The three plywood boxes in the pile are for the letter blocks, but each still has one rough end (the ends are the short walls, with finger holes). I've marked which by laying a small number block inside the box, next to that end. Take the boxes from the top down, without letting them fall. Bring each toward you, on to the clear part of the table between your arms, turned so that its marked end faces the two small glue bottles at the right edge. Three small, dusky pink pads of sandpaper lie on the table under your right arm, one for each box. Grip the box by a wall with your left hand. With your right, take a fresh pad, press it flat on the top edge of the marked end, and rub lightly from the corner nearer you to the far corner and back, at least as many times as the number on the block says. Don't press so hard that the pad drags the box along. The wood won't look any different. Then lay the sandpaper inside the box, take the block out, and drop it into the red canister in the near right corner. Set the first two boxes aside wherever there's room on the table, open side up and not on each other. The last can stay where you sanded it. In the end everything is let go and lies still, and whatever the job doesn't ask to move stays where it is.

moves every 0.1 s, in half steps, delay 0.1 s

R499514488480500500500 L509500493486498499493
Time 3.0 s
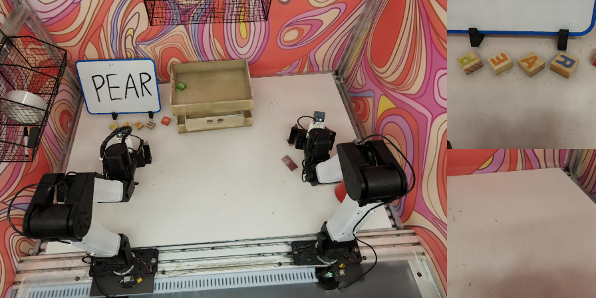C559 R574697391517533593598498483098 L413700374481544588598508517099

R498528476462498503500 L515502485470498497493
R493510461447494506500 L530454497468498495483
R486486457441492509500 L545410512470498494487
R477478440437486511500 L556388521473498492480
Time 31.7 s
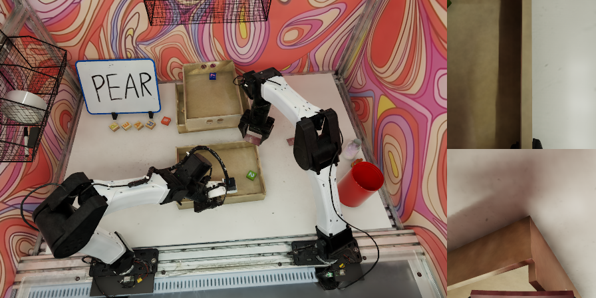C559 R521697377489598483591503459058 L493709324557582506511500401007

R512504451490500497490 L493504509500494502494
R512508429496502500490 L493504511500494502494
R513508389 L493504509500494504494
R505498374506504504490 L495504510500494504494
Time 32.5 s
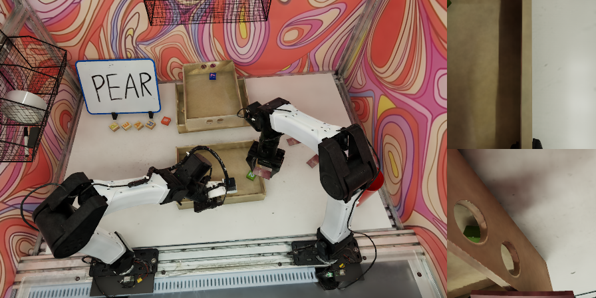C559 R527698341494597475591495460058 L493709324557582506511500401007

R499502436522504506490 L500502500500500500494
R499500464520504504490 L502500498500502500494
R495500492516504503490
R498504504514504501490
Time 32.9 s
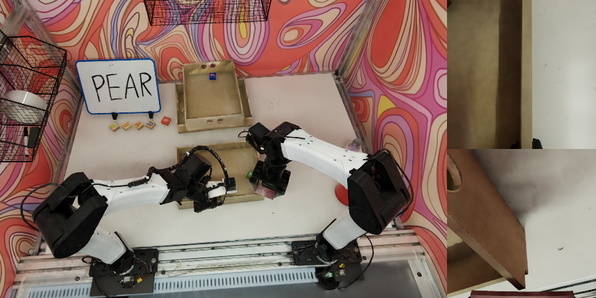C559 R528697326491598482592501460058 L493709324557582506511500401007

R499506510512502499490
R501504510510502499490
R501504512510500499490
R501504512508500499490
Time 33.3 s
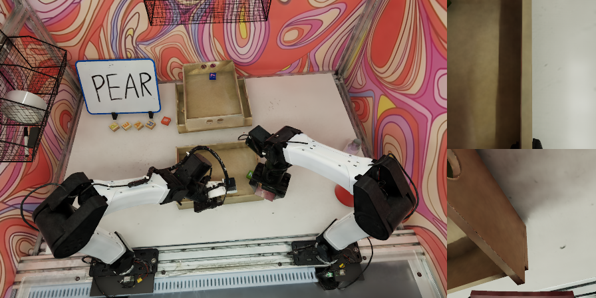C559 R528697325490598484591503460058 L493709324557582506511500401007

R501504512508500499490
R501504512506502499490
R501504510
R501502508
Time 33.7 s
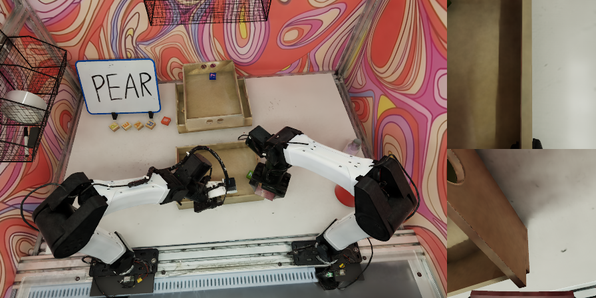C559 R528697326490599487591503460058 L493709324557582506511500401007

R502502504
hold
hold
hold
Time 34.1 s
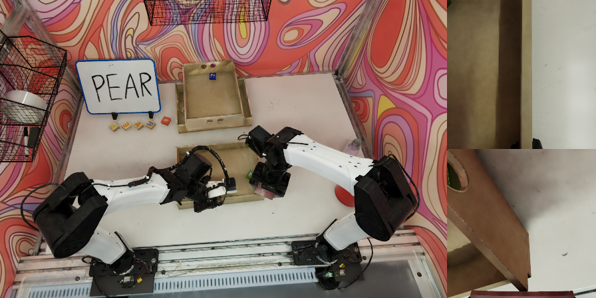C559 R528698327491599488591504459058 L493709324556582506511500401007

hold
R499500510496498500490 L499504494498502502494
R498502522490494499490 L495510488496504502494
R493502558492494499490 L497510488496504502494
R486500589496492500490 L497510486496504502494
R482498619498492502490 L497508486496504502494
R482500637498492502490 L497510486496504502494
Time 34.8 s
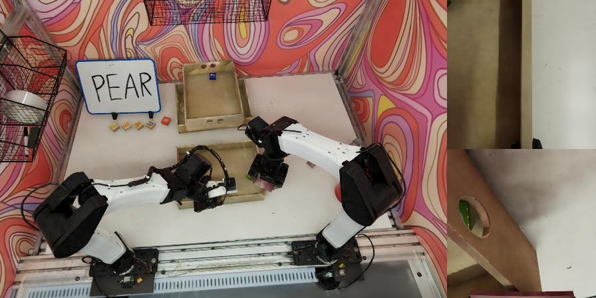C559 R527698336492599485591501459058 L493709324556582506511500401007

R486502643494492499490 L497508488
R490504638492492497490 L497508488
R492504620488492495490 L497508492
R493504606486494495490 L497508494498502502494
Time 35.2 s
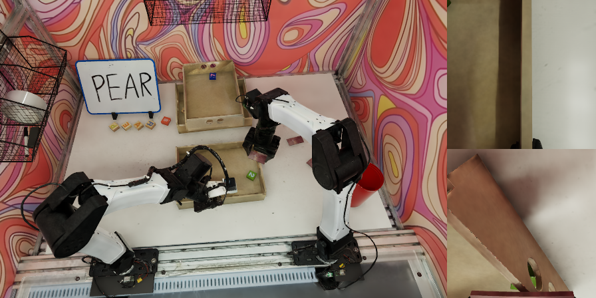C559 R524698362491599486591503458058 L493709324556582506511500401007

R498500572484496497490 L496506498500498502494
R500496546480496496490 L496506504
R503492506482496498490 L496506506500496502494
R499490484484498501490 L495506510502494502494
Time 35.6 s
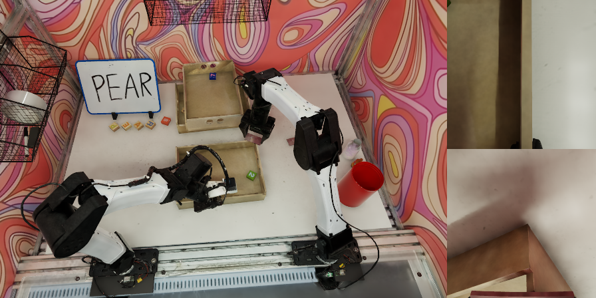C559 R522697378491598485591502458058 L493709324556582506511500401007

R503498436486498501490 L495506510502494502494
R501502412490500503490 L495506510502492502494
R506500376494502505490 L495506510502492502494
R503498348494502503490 L495506512502492502494
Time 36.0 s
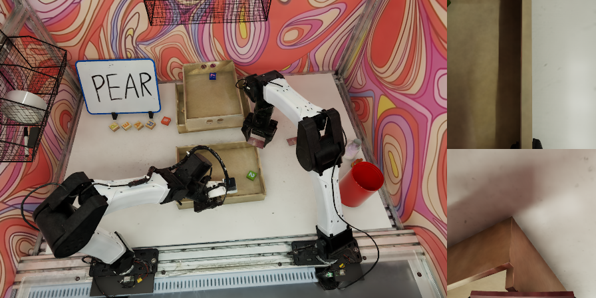C559 R525698370493598480591498458058 L493709324556582506511500401007

R497504345499502506490 L493506511502492502494
R499502349501504506490 L493506509502492502494
R497502367507504509490 L495506508500494502494
R500502378509504507490 L496506504
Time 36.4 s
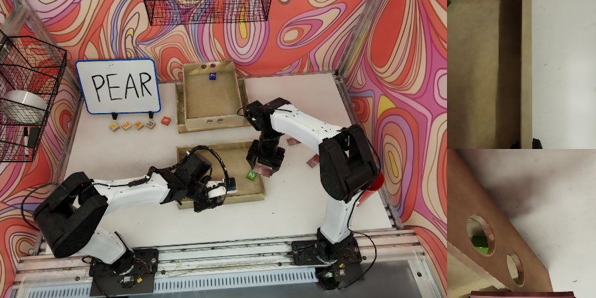C559 R527698343494598479591497459058 L493709324556582506511500401007

R500500406504502504490 L498504502500498500494
R502496430 L502502498
R499486466494500501490
R502474482494498501490
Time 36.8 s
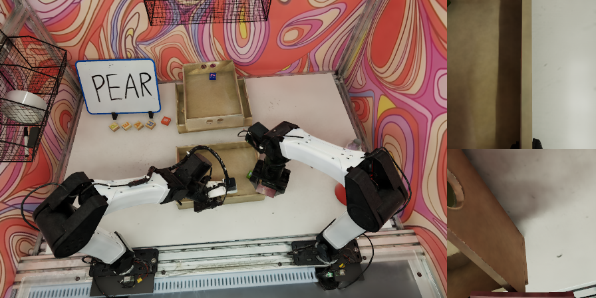C559 R529698328494598482592499460058 L493709324556582506511500401007

R496458502494482501490
R493442515496466504490
R485450539498434504490
R486474551496406500490
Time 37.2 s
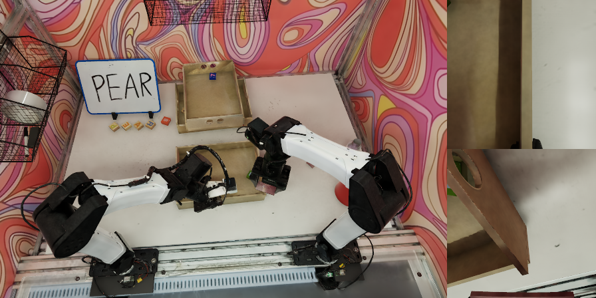C559 R528692329493598483595501468058 L493709324556582506511500401007

R489494559496388496490
R489498563496380496490
R485498563498376498490
R479498562500376500490
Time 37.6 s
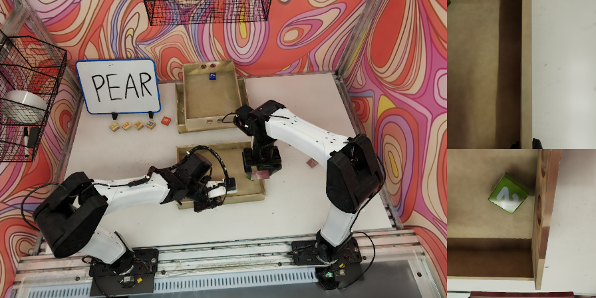C559 R523690340502599483599501516058 L493709324556582506511500401007

R469508556500374498490
R460514551498374498490
R446522542498374498490
R441526537498376500490
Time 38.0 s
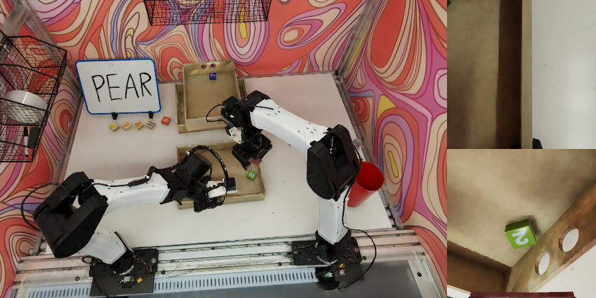C559 R518691350510599490574500568058 L493709324556582506511500401007

R443532535498388500490
R443536537500400502490
R451548534502426504490
R460556527502448504490
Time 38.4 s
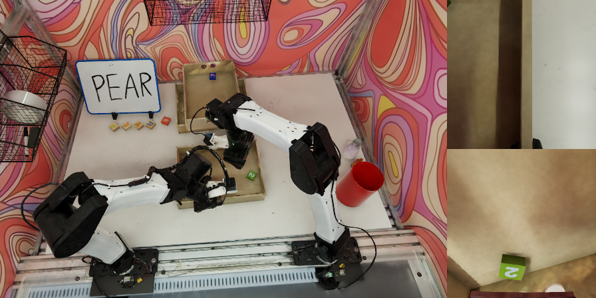C559 R510695355513599496531499595058 L493709324556582506511500401007

R473566516500470504490
R483576507498484502490
R492580497494490498490
R494574496494494498490
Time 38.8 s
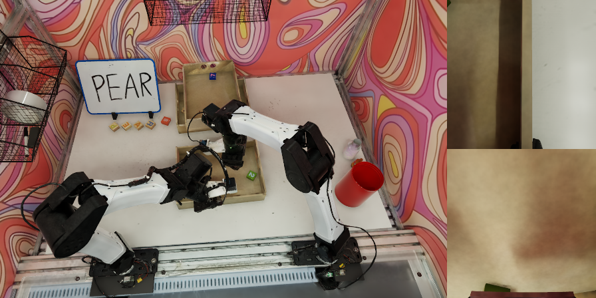C559 R507703358512599500517498599058 L493709324556582506511500401007

R497554494494494498515
R499536490492494497515
R503508488492496495515
R507490485491500493500
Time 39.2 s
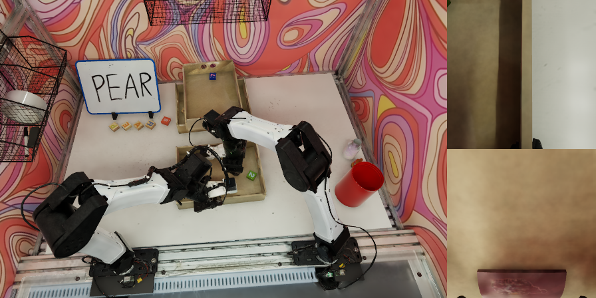C559 R507709357513599499516499599072 L493709324556582506511500401007

R518462477493512487500
R526436472496524482500
R537424467502540478500
R548418460504550474500
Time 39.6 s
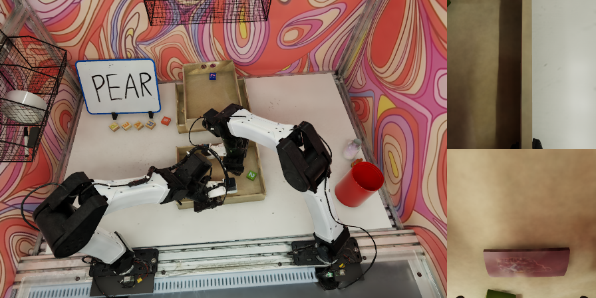C559 R510705356519598497522499598073 L493709324556582506511500401007

R552436458504544480481
R547454464503532486481
R539478467501518492483
R535496469497508494493
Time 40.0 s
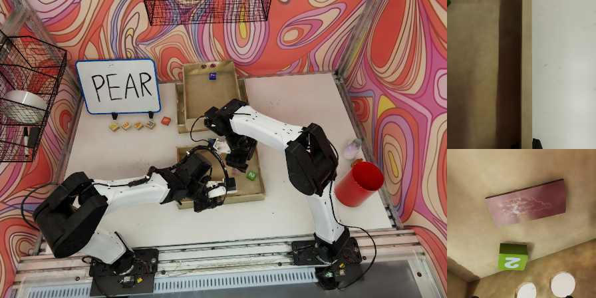C559 R516697351526597496540493591053 L493709324556582506511500401007

R524500478496504496500
R511498489
R502492498
R500492498
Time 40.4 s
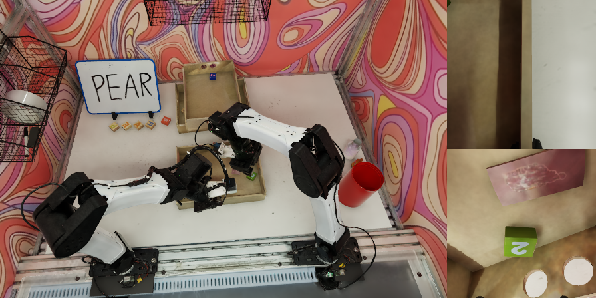C559 R519697348529596494542494591048 L493709324556582506511500401007

R500492498
R500492496
R500492498
R500496496
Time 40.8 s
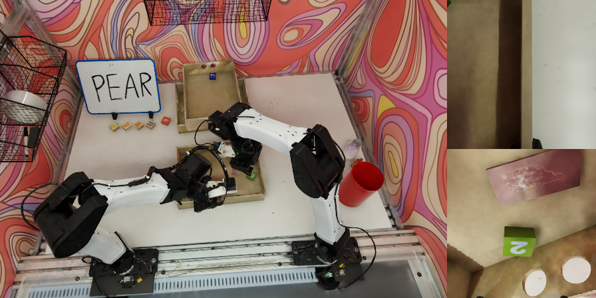C559 R519697348528596494542493591048 L493709324556582506511500401007

R500498496
hold
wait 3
R504510498492490495500 L500502502500500500506
R508522499487478489500 L500502500
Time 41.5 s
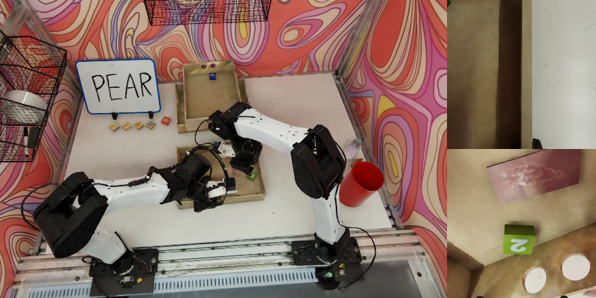C559 R519696348528596494542493591048 L493709324556582506511500401007

R508544501481470482500 L502498500500500498508
R508566505478464476500 L504496500
R503578506482472478500 L508494501500500496500
R499574506487480485500 L510490501501500494500
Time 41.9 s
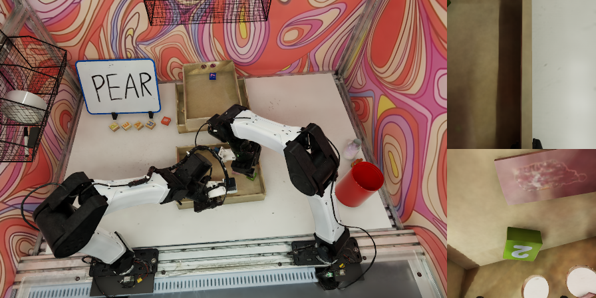C559 R521701348535593490532498595048 L493709324556582506511500401007

R496560506495486494500 L512488501501500494514
R498554506498490496500 L514486501501500492500
R502546500497492494500 L514484503501500492500
R502538500497494494500 L516478505503500490491
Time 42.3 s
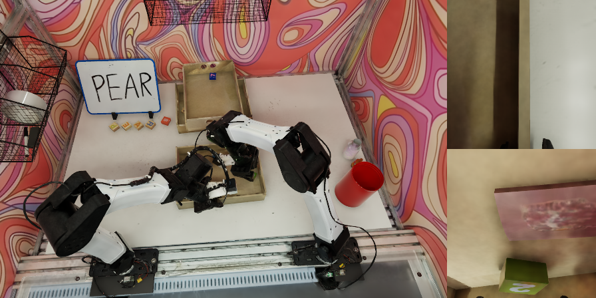C559 R521707348538592489528500596048 L493710324556583505510499401020

R502530500497494494500 L516478505503500490495
R502528500497494494500 L516478505503500490500
R502526498497494494482 L516478505503500490500
R502526498495494494482 L516478505503500490500
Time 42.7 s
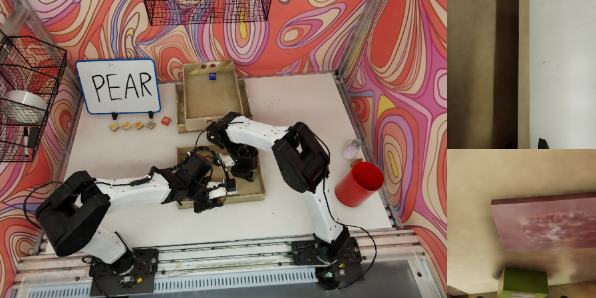C559 R521708348538592489528500596044 L493710324555583505511499401014

R504526498495494494461 L512480505503500492500
R504524498497494494470 L510482505503500492500
R504506498498498496471 L506488502502500496500
R506488497500498498471 L502492502
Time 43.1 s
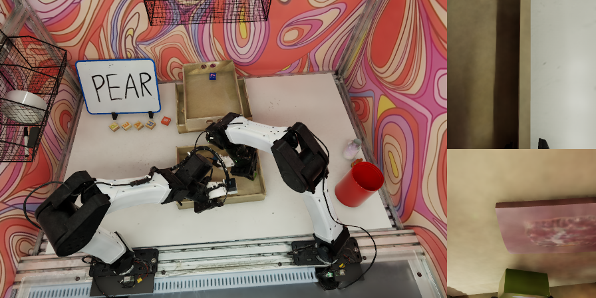C559 R521708348539592490526500597030 L493710324556583505511499401014

R506456497506500504471 L500492502502500498500
R506426497511500509490 L498494502
R506402499515500511490 L500494502
R504384500519500516490 L500494502
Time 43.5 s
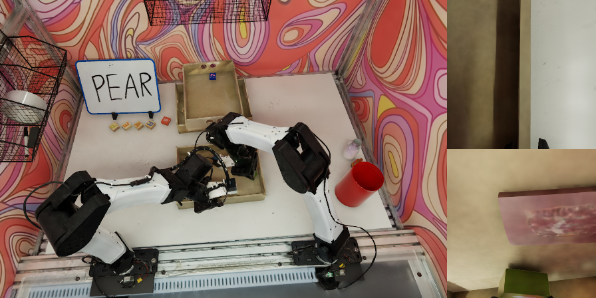C559 R521706348538592491526498597030 L493710324556583505511499401014

R500400500517500513490 L500494502
R496420502515500513490 L500494502
R496446502511500509490 L500494502
R498460502507500507490 L500494502
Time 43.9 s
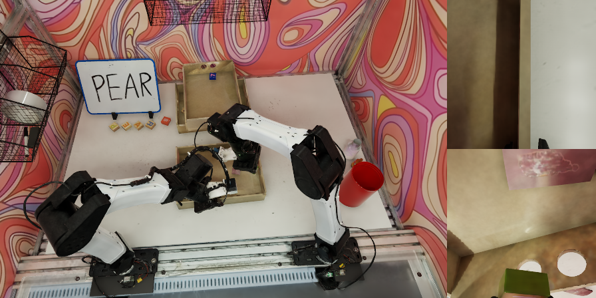C559 R521695348533594497525494597030 L493710324556583505511499401014

R498464502507500507490 L500494504
R498464504507502507490 L500492504
R496464504507502507490 L500494502
R496466504507502507490 L500496502
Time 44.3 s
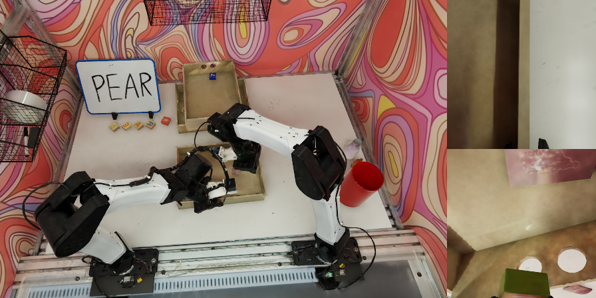C559 R521695348533594498525494597030 L493709324556583505511499401014

R498468504507500507490
R500478502506500504490
R500492500
hold
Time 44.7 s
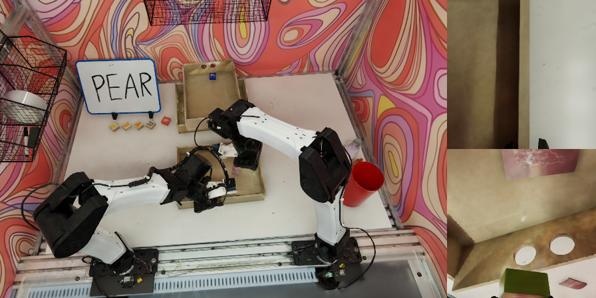C559 R521690348530595501525491596029 L493709324556582506511499401014

R498506500
R498506500
R498506500
R500504502
R500504502
R500504502
R500504502
R500504502
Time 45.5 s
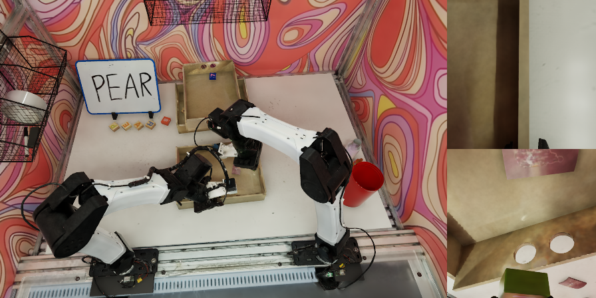C559 R521690348530595501525491596015 L493709324556582506511500401014

R500504502
R500504502
R500504502
R500504502
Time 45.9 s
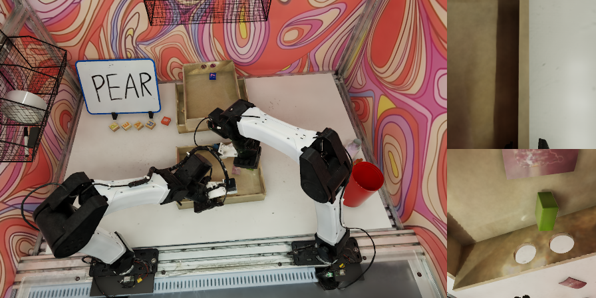C559 R521690348530595501525491596000 L493709324556582506511500401014

R495510508496500502514
R493514513492500503509
R488524527489502507524
R485530537485504511515
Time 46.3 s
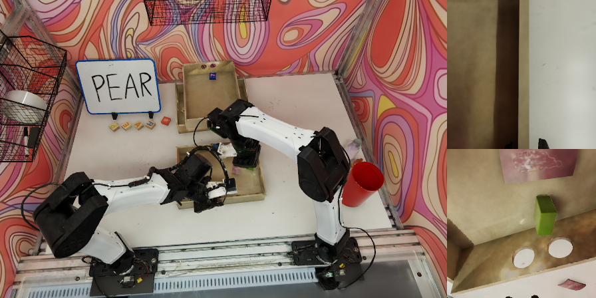C559 R520691349530595500525491596014 L493709324556582506511500401014

R485538541487506513523
R483544539489504515514
R484552523491502511508
R483558515495500512500
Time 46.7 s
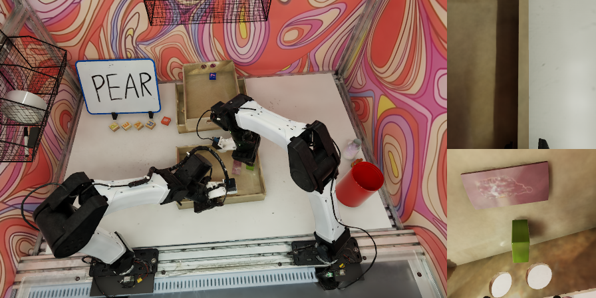C559 R520697356527596495530496595039 L493709324556582506511499401014

R486560505495498508500
R492564495496498506500
R497560492494498503500
R499554490492498503500
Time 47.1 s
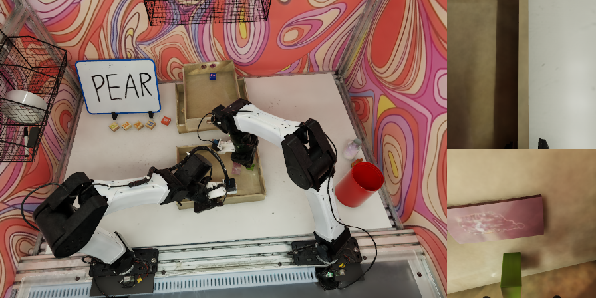C559 R519705358526597495530497595039 L493709324556582506511499401014

R497538490492498503494
R499526490492498501494
R501516488492500501492
R501512488492500501495
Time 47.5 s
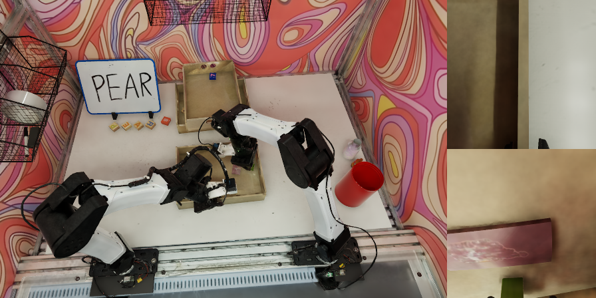C559 R518709358525597495530497595033 L493709324556582506511499401014

R501512488492500501488
R501512488492500501490
R501512488492500501495
R503510488494498501500
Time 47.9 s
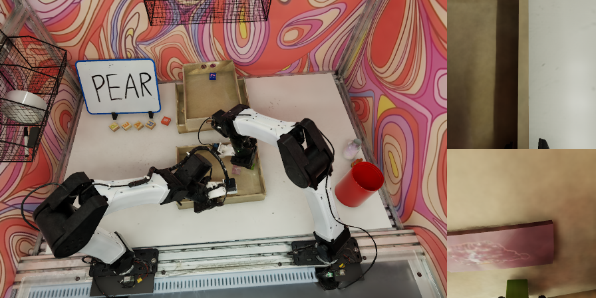C559 R518709357525597494530498595020 L493709324556582506511499401014

R503508492
R502504496
R500498500500500500480
R502498500500500500480
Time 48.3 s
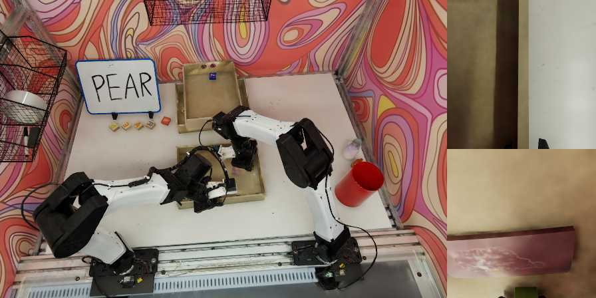C559 R519711356525596492529501596017 L493709324556582506511499401015

R504482496500500498487
R507466493500500498487
R507434493502500500487
R506404495
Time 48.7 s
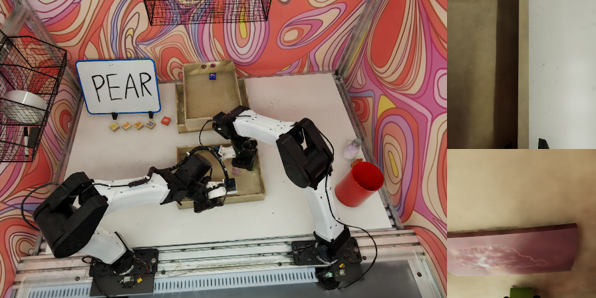C559 R519711355526596490529502596014 L493709324556582506511499401015

R500384502509500507490
R498378504513500509490
R500400502513500509490
R500424502509500507490
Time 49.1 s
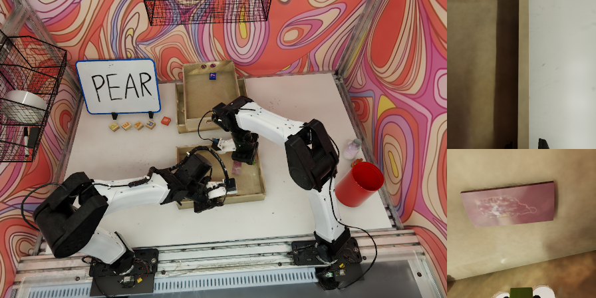C559 R518699356523597493529500596014 L493709324556582506511499401015

R502450500508500505490
R500462500506500502490
R502466500506500502490
R500466502506500502490
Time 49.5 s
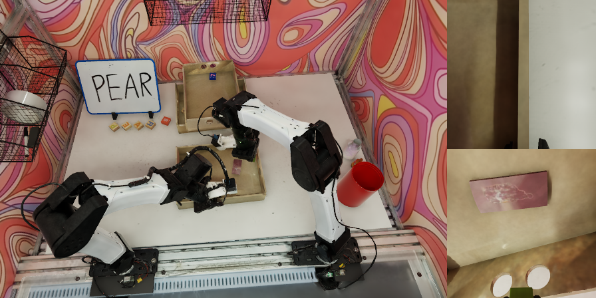C559 R518695356522597494529499596014 L493709324556582506511499401015

R500468502508500505490
R498468504508500505490
R500472502506500502490
R500478502
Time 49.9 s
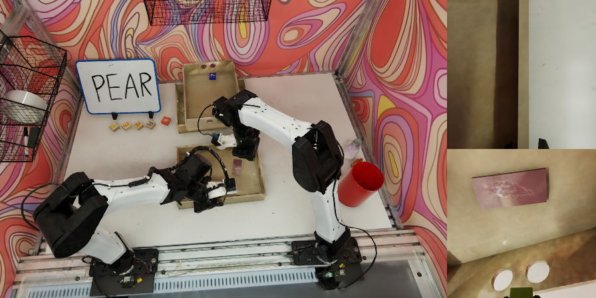C559 R518693356521598495529498596014 L493709324556582506511499401015

R500490500
hold
hold
hold
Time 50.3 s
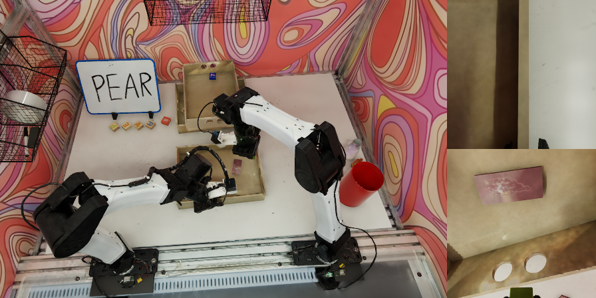C559 R518691356520598496529498596014 L493709324556582506511499401015

R520492496501508506490 L500500500500500500485
R539480491503514510490 L500500500500500500485
R578460478506524519490 L500500498500500502494
R602446474508534525490 L500500500502500502494
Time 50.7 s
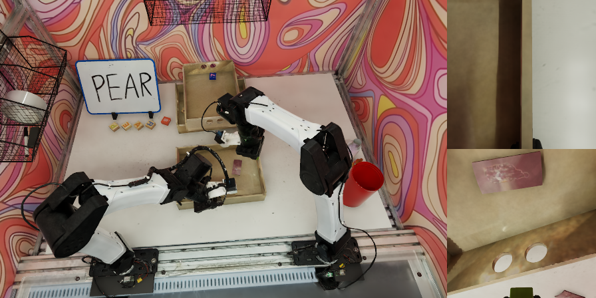C559 R523688355519598496532497595014 L493709324557582506511499401007

R617440470510538527490 L509472513512502497494
R617442470510536527490 L520446524521502492494
R613458469508532523490 L525410540531496485494
R611470467506530519490 L532374555542490477494
